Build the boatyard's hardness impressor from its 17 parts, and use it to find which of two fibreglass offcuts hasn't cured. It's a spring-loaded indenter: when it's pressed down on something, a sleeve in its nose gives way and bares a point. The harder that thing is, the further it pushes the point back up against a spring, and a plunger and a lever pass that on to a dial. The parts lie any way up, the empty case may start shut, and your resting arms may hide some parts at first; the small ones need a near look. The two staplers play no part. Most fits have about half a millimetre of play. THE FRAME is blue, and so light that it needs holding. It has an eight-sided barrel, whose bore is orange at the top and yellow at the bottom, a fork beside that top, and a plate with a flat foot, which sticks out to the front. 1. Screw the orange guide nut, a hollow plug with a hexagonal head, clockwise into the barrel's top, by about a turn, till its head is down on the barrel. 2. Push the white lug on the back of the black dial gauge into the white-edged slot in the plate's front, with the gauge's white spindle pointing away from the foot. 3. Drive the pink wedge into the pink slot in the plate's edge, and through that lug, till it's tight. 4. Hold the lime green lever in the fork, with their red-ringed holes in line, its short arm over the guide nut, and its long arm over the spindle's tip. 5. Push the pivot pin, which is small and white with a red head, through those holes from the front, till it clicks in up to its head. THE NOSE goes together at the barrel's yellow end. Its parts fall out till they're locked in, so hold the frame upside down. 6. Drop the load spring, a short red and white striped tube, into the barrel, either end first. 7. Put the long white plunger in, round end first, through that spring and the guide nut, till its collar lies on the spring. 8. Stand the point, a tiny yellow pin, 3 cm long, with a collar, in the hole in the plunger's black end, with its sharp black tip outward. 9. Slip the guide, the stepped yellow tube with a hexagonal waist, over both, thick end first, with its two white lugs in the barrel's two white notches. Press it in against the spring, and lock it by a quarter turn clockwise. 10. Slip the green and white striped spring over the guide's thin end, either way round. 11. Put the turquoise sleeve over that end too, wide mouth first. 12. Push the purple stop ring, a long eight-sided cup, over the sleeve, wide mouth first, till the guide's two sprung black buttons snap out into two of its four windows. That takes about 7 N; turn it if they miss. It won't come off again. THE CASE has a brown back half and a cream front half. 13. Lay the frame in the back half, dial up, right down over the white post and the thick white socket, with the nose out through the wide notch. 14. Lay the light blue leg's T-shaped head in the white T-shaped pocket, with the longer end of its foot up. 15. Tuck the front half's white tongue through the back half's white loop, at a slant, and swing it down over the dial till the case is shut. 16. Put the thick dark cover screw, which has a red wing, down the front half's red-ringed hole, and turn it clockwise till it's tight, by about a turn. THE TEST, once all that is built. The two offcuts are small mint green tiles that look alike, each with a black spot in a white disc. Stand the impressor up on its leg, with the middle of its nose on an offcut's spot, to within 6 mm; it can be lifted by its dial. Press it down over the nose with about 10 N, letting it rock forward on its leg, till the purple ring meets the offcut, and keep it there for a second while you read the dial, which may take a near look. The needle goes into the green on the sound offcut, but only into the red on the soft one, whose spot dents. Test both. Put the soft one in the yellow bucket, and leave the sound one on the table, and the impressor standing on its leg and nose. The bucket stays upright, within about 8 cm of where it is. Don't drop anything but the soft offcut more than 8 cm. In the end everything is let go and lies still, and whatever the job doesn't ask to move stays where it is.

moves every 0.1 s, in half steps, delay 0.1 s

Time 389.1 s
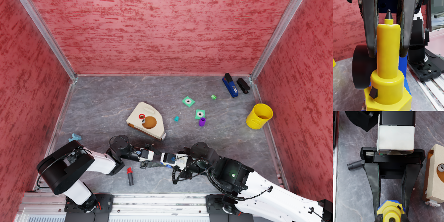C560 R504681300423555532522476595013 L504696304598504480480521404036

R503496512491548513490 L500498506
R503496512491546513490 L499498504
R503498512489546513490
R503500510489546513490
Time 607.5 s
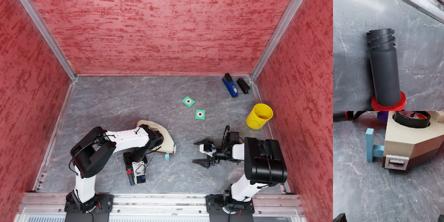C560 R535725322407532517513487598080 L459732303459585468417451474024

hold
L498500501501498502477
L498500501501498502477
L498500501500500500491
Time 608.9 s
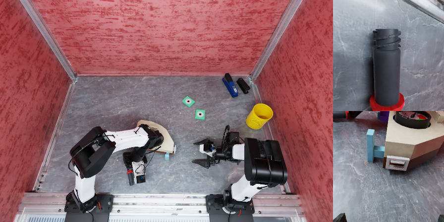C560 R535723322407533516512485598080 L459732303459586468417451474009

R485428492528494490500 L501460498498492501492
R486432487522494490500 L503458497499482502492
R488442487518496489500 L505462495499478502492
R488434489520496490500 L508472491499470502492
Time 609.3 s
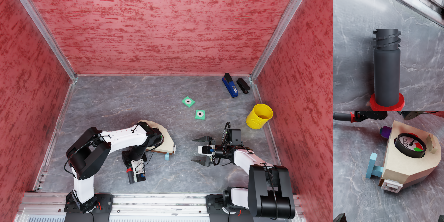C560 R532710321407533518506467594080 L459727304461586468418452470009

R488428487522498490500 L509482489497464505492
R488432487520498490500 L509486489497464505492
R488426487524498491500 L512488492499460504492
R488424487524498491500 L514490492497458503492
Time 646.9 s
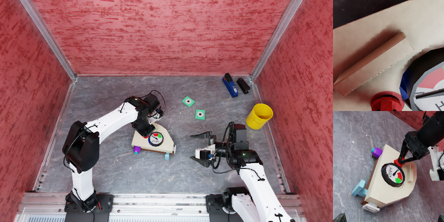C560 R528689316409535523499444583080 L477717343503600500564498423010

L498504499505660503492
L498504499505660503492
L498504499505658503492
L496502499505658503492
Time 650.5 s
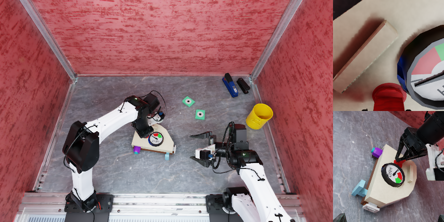C560 R528689316409535523499444583080 L476717343500600499564500423035

L507484504501334496500
L507484504501334496500
L508484506501334496500
L508484506501334498500
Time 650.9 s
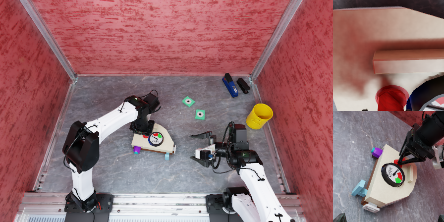C560 R528689316409535523499444583080 L476717342500600499600499491035

L506484507501380498500
L506484507503424497500
L505486505503462497500
L504486505504480499500
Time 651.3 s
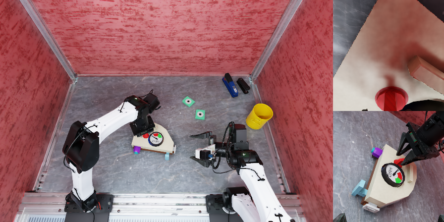C560 R528689316409535523499444583080 L476716342501600499589500545035

L504486507504488499500
L504486507504492499500
L504486505
L501490504
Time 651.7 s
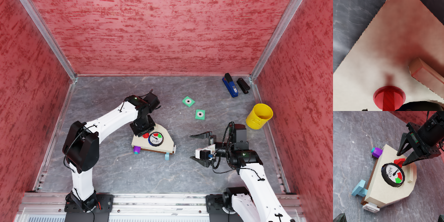C560 R528689316409535523499444583080 L476716343502600499586499551035

L498494501
L498494501
L498494501
L498496501
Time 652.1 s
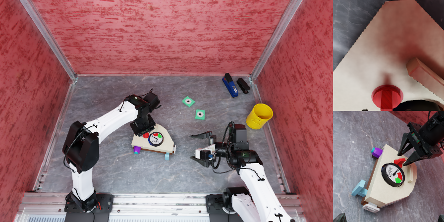C560 R528689316409535523499444583080 L477715343502600500585498552035

hold
hold
hold
L500500500502502501488
L502504499501502504488
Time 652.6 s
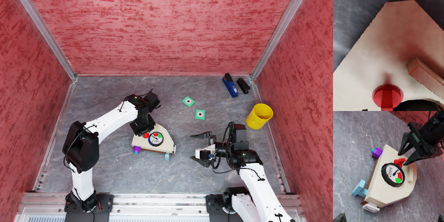C560 R528689316409535523499444583080 L476715343502600500585499552033

L502504499501502502492
L501502502
L502508499
L502514499
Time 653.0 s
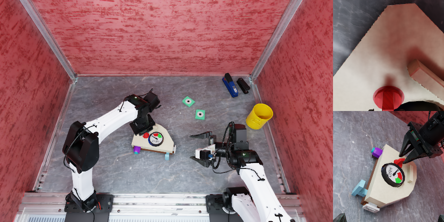C560 R528689316409535523499444583080 L476715343501600500585499552024

L502518499
L502522499
L502522499
L501520498
L501518498
L499518498
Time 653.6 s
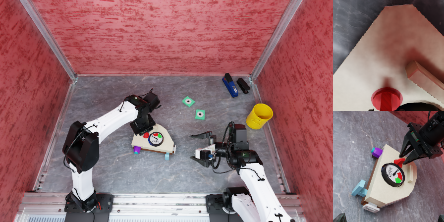C560 R528689316409535523499444583080 L476715344501600501585498552024

L499518498
L501516498
L501512498
L501510498
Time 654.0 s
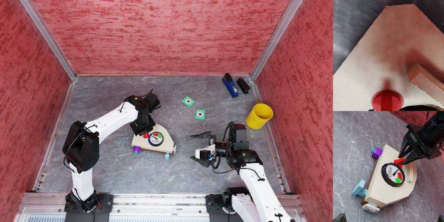C560 R528689316409535523499444583080 L476716344501600501585498552024

L499510498
L499508498
L499508498
L499506498
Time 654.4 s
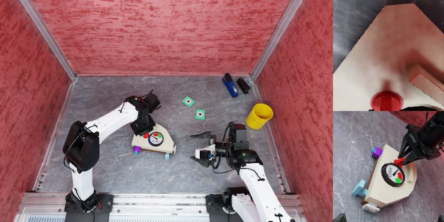C560 R528689316409535523499444583080 L476717343501600501586498552024

L499504498
hold
hold
hold
L500500500500500500484
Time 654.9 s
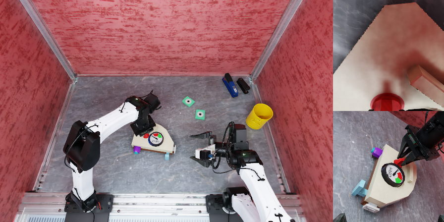C560 R528689316409535523499444583080 L476718343501600500586499552024

L500500500500500500484
L500500500500500500492
hold
hold
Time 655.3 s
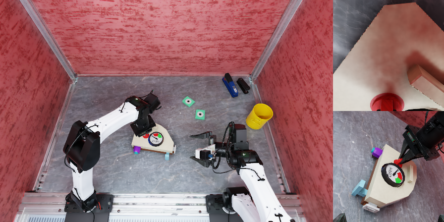C560 R528689316409535523499444583080 L476718343501600501586499552010

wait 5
L499502498500512500500
L500506500501522502500
L500506500501542502500
L499506498501558502500
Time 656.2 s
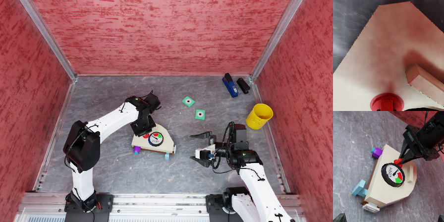C560 R528689316409535523499444583080 L476718343501600501589499546010

L499506498501568502500
L498506499501574502500
L498504499501576502500
L498504499501578502500
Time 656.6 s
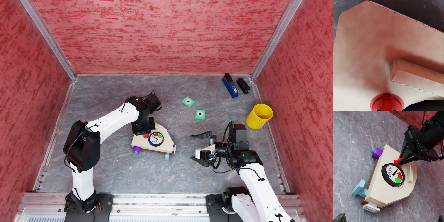C560 R528689316409535523499444583080 L477718344501600501599499517010

L498504499501578502500
L498504499501578502500
L498504499501578502500
L496504499501578502500
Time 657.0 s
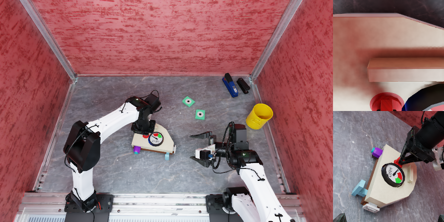C560 R528689316409535523499444583080 L477718343501600501598499480010

L496504499501578502500
L500500500500500500500
L500500500500500500500
L500500500500494500500
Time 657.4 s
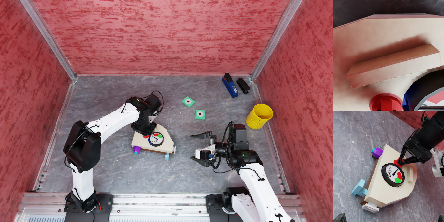C560 R528689316409535523499444583080 L477718343501600501590500457010

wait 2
L495510497497498503500
L491520492493498504500
L488528489491502507500
L485538484488506510500
L487538483488518508500
L485536484488530508500
L485538484488542508500
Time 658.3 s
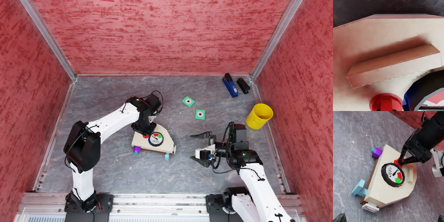C560 R528689316409535523499444583080 L477718344501600501589500455010

L487538483488550508500
L490526488491544507500
L494514493497536503500
L497506497499528502500
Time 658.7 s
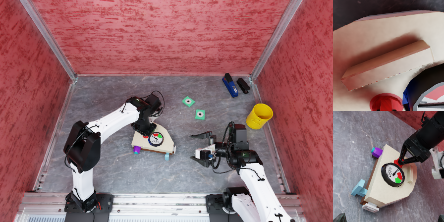C560 R528689316409535523499444583080 L478718344501600501584500446010

L498500501500522500500
L498500501500520500500
L498500501500518500500
L498500501500518500500
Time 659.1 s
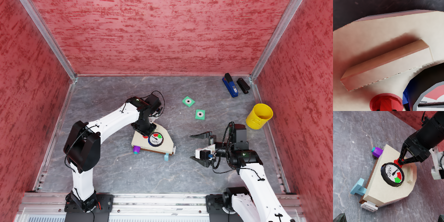C560 R528689316409535523499444583080 L477718343501600501583500444010

L498500501500518500500
L498500501500508500513
L498498501500498500513
L498484501500494500510
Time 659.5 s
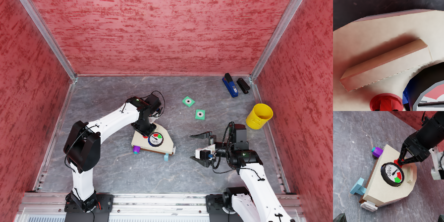C560 R528689316409535523499444583080 L477718343501600501581500442017

L498470501499494498500
L501440498501492498500
L508410500505490496500
L522414490515478494500
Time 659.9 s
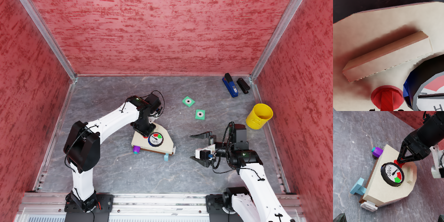C560 R528689316409535523499444583080 L477715343499600500582501443022

L530432475521466494500
L537448460523458491529
L538454464526452488529
L535458477529450484540
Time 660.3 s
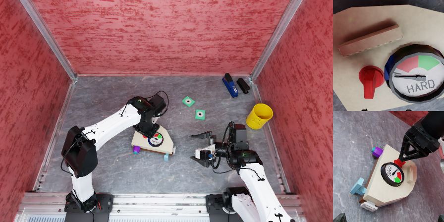C560 R528689316409535523499444583080 L482708338499600507588504452043

L532460489528452482536
L528462496526458480525
L524470505524466481510
L519480509518474484505
